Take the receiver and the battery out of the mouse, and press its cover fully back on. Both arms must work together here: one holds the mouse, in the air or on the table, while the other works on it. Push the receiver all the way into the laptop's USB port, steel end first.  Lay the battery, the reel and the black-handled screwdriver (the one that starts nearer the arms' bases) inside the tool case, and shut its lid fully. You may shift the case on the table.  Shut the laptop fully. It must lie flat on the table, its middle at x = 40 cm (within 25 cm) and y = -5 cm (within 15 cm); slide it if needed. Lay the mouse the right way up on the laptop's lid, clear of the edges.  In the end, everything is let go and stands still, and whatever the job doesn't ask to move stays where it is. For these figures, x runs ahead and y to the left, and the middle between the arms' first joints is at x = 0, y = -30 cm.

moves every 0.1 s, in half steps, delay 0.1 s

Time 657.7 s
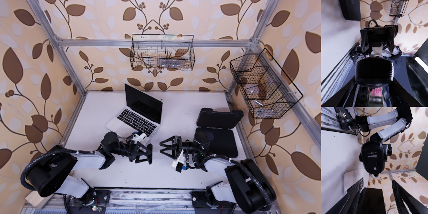C550 R498675327400502498498401512063 L489676320597502476504400505057

R499492504 L501492504
R499494502
R499496502
hold
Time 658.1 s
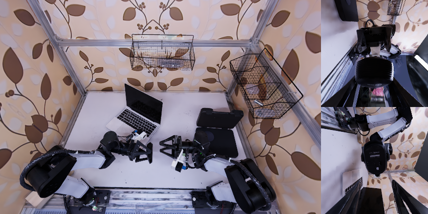C550 R497674327400502498498401511063 L489674320597501476502400502057

hold
hold
hold
R488500501500490500500
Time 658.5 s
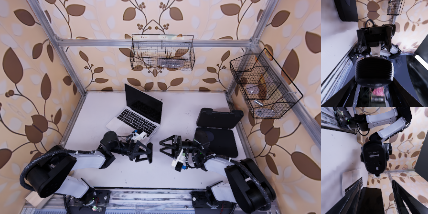C550 R497674327400501498498401511063 L489674320597501477502400502057

R478500504502482501500
R474500504505476503500
R479498498506476505500
R487494491507480504500
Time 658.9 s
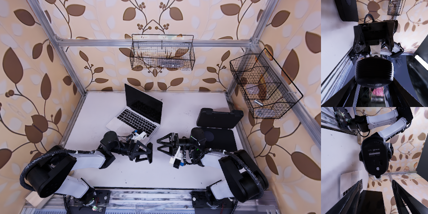C550 R494675330400501491498401512063 L489674320597502477502400503057

R488492489505486503500
R488494487505490503500
R485500490502492501500
R486502494
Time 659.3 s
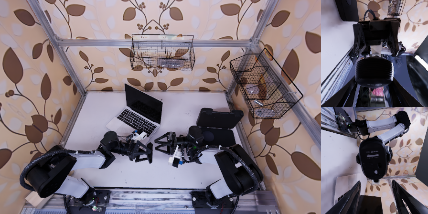C550 R491674329401500486499400509063 L489675320597502477503400503057

R491500497
R497500497
hold
hold
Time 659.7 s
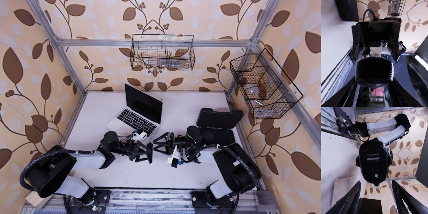C550 R490674328401500484499400508063 L489675320597502477503400503057

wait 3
R498504499
R494506500496500499500
R489506499
R487504500
R486498502
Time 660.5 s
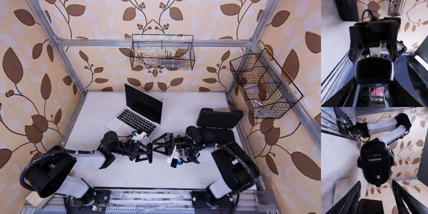C550 R489675328401500483498401511063 L489675320597502477503400503057

R487496504
R489496505
R495498504
R497498503
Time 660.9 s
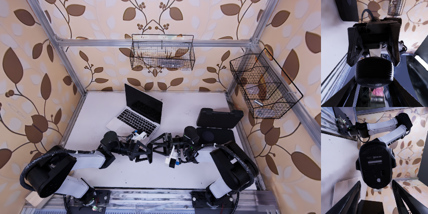C550 R487675328401500483498401511063 L489675320597502477503400503057

hold
hold
R499496504
R499496504501500502500
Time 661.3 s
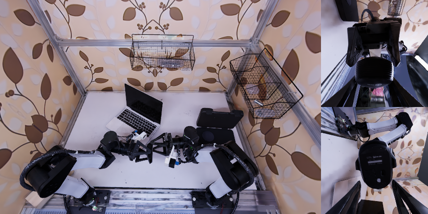C550 R487675328401500484498401511063 L489675320597502477503400503057

R499496504
hold
hold
hold
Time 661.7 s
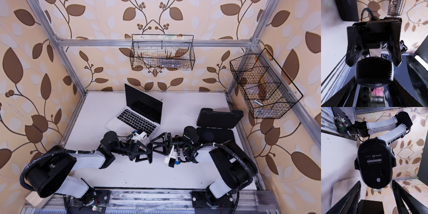C550 R487674328401499484499401511063 L489675320597502477503400503057

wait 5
R502500499
R503502497
R503502497
R503502497
R501502498
R501502498
R501502498
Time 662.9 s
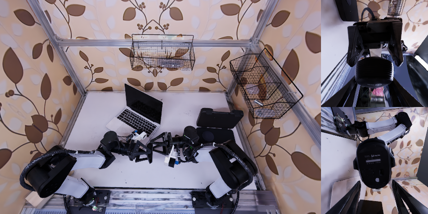C550 R487674328401499484499401510063 L489675320597502477503400503057

hold
R501502498
hold
R501502498
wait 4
R501502498500500500494
R501502498500500500494
R501500498500500500489
R500498500501500502489
R500498500501500502489
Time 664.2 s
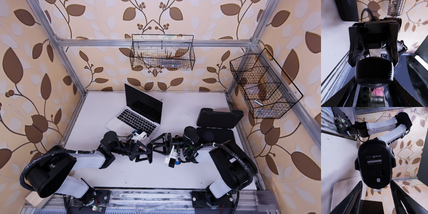C550 R487674328401499484499401511056 L489674320597502477503400503057

R500498500501500502494
R500498500502500501494
R500498500502500501494
R500498500502500499504
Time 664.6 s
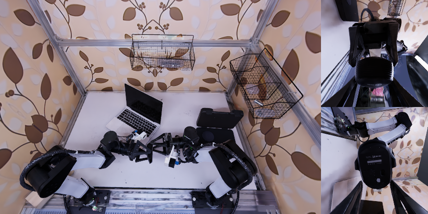C550 R487674328401499484499401511056 L489675320597502476503400503057

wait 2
R500498500502500499514
R500498500502500499509
R500498500502500499505
hold
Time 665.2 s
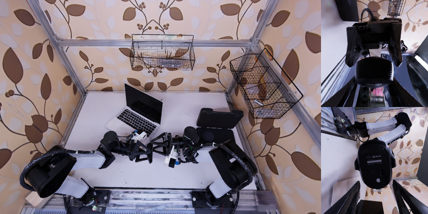C550 R487674328401499484500400510065 L489675320597502476503400503057

hold
hold
hold
hold
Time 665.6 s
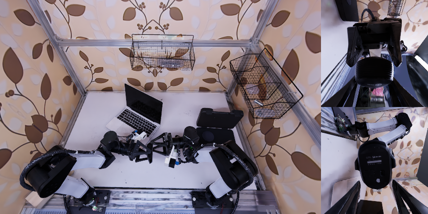C550 R487674328401499484499401510065 L489675320597502476503400503057

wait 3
R501496502
R501494504501500502500
R501496504
R501496504
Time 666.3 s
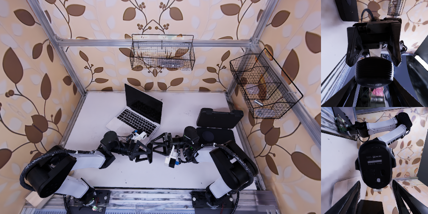C550 R487674328401499484499401510065 L489674320597502477503400503057

R501496502
hold
hold
hold
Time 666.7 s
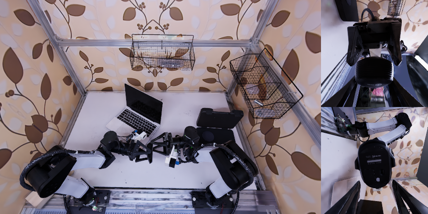C550 R487674328401499484499400510065 L489674320597502477502400503057

hold
hold
R499504502
R499504502
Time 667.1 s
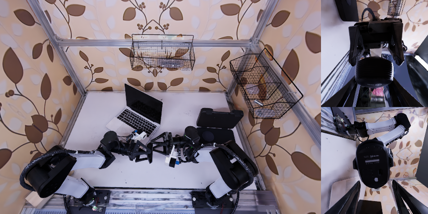C550 R487673328401498484500400510065 L489674320597502477502400503057

R499504502
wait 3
R500504500
R501504498
R501504498
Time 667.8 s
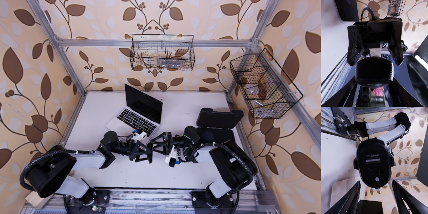C550 R487674329401499484500401510065 L489674320597502477502400503057

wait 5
R501504498
R501504498
R501504498
R501504498
hold
hold
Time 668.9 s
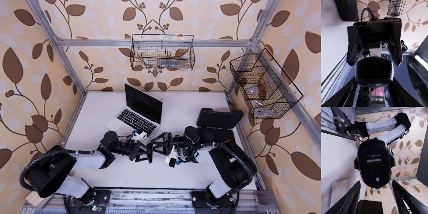C550 R487674328401499484500401510065 L489674320597502477502400503057

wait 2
R500500500500500500494
R500500500500500500494
R500500500500500500489
R500500500500500500489
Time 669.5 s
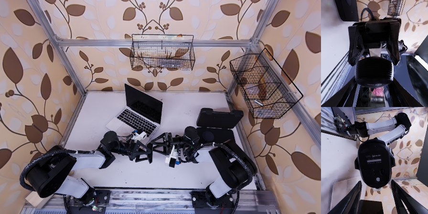C550 R487674328401499484500401510056 L489674320597502477502400503057

R500500500500500500489
R500500500500500500489
R500500500500500500494
R500500500500500500494
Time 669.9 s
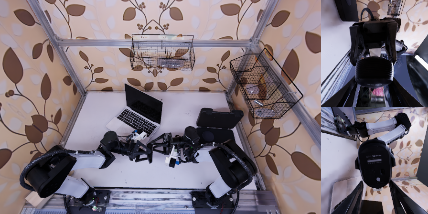C550 R487674328401499483500401510053 L489674320597502477502400503057

R500500500500500500494
R500500500500500500504
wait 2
R506500500
R510500499
R518500499
R524500497
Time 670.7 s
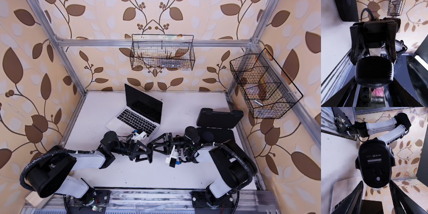C550 R489674328401499483500401511053 L489675320597502477503400503057

R534500494500496500500
R536496489500494500500
R544504501479502492500
R548514513458512483500
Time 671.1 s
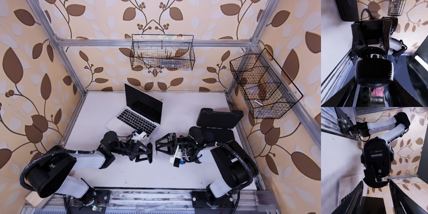C550 R494676329401499485498401514053 L489675320597502477503400503057

R548510515444520479500
R547510511437522477500
R547510496434522476500
R550510487434524474500
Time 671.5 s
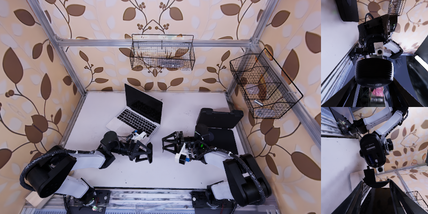C550 R503675332400506496493408538053 L489675320597502477503400503057

R552510470432524474500
R553510453430524475500
R551518447427528474500
R547522448427532472500
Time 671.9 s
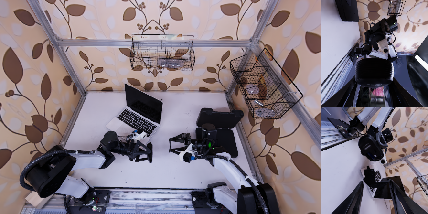C550 R511674328402517507491423563053 L489675320597502477503400503057

R534542473420538463500
R525558499411542453500
R516580520401548442500
R512596528397550433500
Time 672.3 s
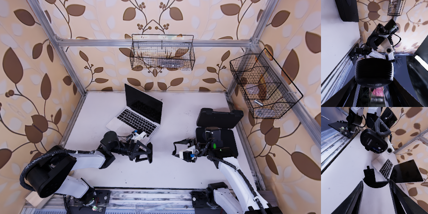C550 R515679328409540515494452588053 L489675320597502477503400503057

R518608524402556423500
R528606523412560414500
R539598520428564405500
R547590519441566399500
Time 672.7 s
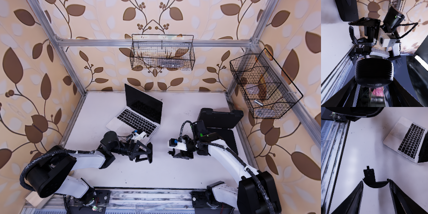C550 R515698332437577504506500600053 L489675320597502477503400503057

R558580518459568391500
R564570520474566385500
R538560524490546409500
R509556529502528437500
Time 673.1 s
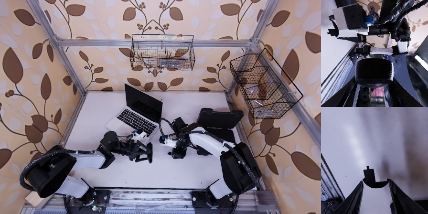C550 R519712336484599498534508594053 L489675320597502477503400503057

R506550515504516463500
R508544506504508478500
R511526503503506489500
R512520497500502492504
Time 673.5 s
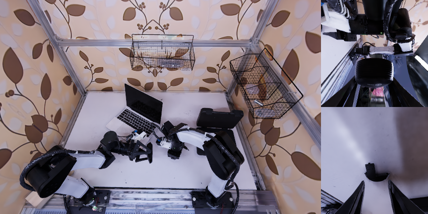C550 R520721338498600498541502591047 L489675320597502477503400503057

R508510493498500494500
R500500500500500500504
R500500500500500500504
hold
